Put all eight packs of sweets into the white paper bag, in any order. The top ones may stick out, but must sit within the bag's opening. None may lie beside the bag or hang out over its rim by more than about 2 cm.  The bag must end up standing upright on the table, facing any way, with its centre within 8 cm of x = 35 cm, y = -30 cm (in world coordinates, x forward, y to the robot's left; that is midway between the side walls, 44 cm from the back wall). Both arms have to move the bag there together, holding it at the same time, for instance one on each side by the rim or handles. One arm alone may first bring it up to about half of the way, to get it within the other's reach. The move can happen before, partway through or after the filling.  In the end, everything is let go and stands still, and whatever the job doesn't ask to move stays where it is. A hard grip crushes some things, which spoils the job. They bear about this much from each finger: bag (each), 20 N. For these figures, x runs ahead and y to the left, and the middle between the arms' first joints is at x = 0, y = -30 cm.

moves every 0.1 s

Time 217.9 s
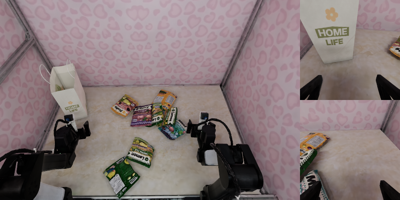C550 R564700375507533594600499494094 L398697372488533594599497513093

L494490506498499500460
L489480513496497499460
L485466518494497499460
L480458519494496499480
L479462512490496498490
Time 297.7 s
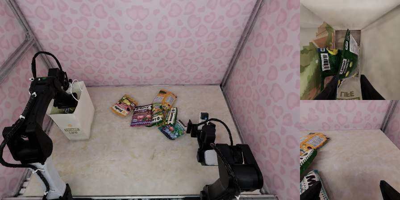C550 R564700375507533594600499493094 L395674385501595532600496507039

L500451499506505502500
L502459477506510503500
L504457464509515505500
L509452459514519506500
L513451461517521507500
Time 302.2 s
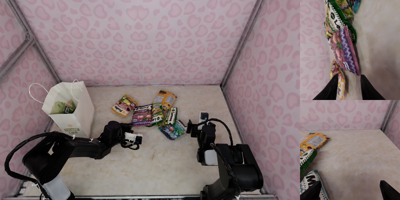C550 R564700375507533594600499493094 L472705370549551571488584448040

L512508499506507502500
L511509499505507501500
L511511498504507502500
L511510497504506501500
L509508498503505501500
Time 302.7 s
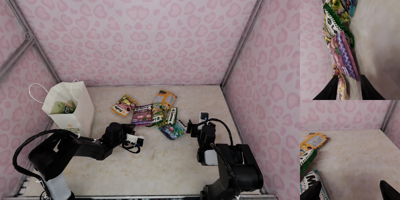C550 R564700375507533594600499493094 L475707370552549570484586452040

L507506498502504500500
L505505499502503500500
L504505499501503500500
L504506498501503500500
L504507498500503501500
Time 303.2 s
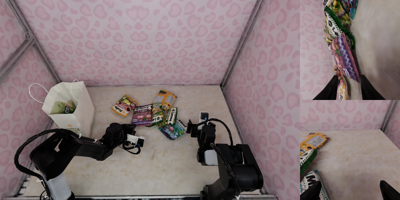C550 R564700375507533594600499493094 L475707370553548570484587453040

L503506498
L503503499
L502501500
L502500500
hold
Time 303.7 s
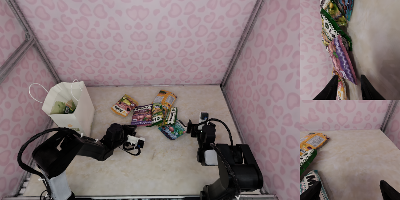C550 R564700375507533594600499493094 L476709370554548569482587454040

hold
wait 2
L504502505
L508505509501500499500
L513508513
L515505516
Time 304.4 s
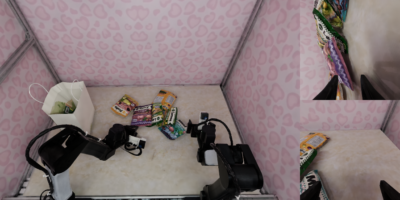C550 R564700375507533594600499493094 L478713371554550568481586452040

L517499519502499497500
L516494520502499497500
L514493519502498497500
L508495513
L506499510
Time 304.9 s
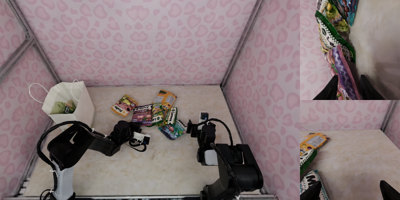C550 R564700375507533594600499493094 L484713377555547569482588455040

L505500510
L506499511
L505499511
L504500510
L504502510
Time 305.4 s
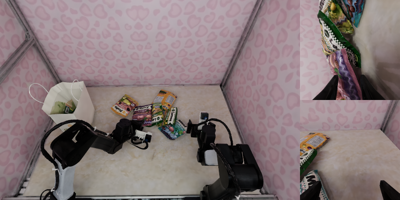C550 R564700375507533594600499493094 L486712380556545570483588456040

L503503508498498500500
L501502505498498500500
L499502503498498500500
L499502503498498500500
L499501503
